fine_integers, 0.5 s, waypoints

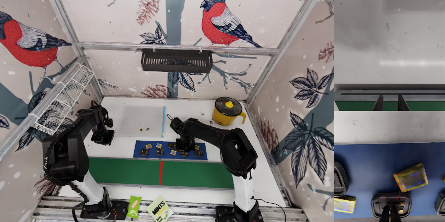R 291 -65 26, -4 -3 -100, -2 -100 3, 1. L 297 364 78, -1 0 -100, 0 -100 0, 19. Camera -82 29 809, 66 2 -75, 4 -100 1
29122,-6550,2609,31152,-294,-550,136,29695,36423,7838,31394,13,-187,1940

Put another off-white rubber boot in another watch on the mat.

29124,-5969,3704,31353,-173,-95,0,29695,36420,7840,31385,25,-190,1974
